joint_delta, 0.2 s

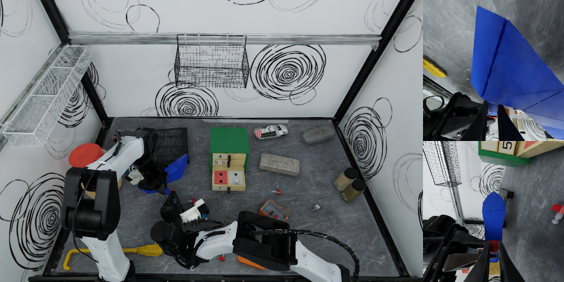R joints 76 139 84 39 70 99, 277 182 98, 99 11 -9, -8 -12 -99, 15. L joints -7 104 78 -70 16 -81, 298 222 101, -13 -27 -95, 96 -27 -6, 16. Camera -117 58 861, 64 -1 -76, 0 -100 1

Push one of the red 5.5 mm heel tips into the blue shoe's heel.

R502506513493479503485 L497503501491527505484
